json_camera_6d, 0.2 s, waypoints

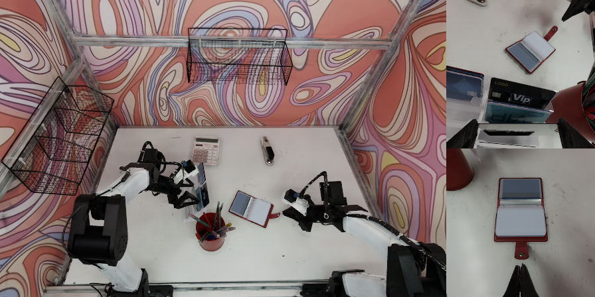R 225 232 866, -68 19 71, 42 -70 58, 0. L -107 158 866, 77 32 55, 32 54 -78, 85. Camera 891, 1 -63 -77
{"right": {"position": [0.225, 0.232, 0.866], "rotation": [-0.606, -0.692, -0.393, 0.421, -0.698, 0.579], "gripper": 0.000}, "left": {"position": [-0.107, 0.158, 0.866], "rotation": [0.548, -0.776, -0.314, 0.323, 0.542, -0.776], "gripper": 0.085}}

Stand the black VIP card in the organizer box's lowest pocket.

{"right": {"position": [0.225, 0.232, 0.866], "rotation": [-0.606, -0.692, -0.393, 0.421, -0.698, 0.579], "gripper": 0.000}, "left": {"position": [-0.113, 0.151, 0.857], "rotation": [0.570, -0.697, -0.435, 0.283, 0.663, -0.693], "gripper": 0.081}}
